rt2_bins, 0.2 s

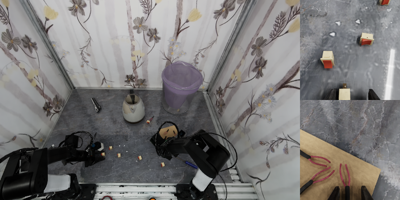R 257 -241 17, 53 -52 -67, -70 -71 0, 27. L 182 209 21, 23 -74 -63, -94 -33 4, 37. Camera -114 -52 864, 65 -2 -76, 0 -100 2

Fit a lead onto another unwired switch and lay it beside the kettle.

0 128 128 128 128 128 128 187 127 128 128 127 129 128 158
